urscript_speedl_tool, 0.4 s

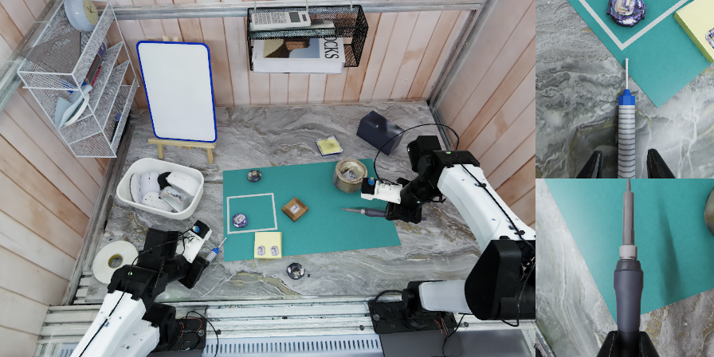R 298 749 391, -22 97 8, 31 0 95, 15. L -197 814 295, 32 82 47, 83 0 -56, 34. Camera 871, -2 83 56, 100 2 0

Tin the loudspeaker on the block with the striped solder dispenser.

speedl(in_tool([0.000, 0.000, 0.000, 0.00, 0.00, 0.00]), a=5) # right
rq_move(255) # right
speedl(in_tool([-0.019, -0.001, 0.023, 0.00, 0.00, 0.00]), a=5) # left
rq_move(154) # left
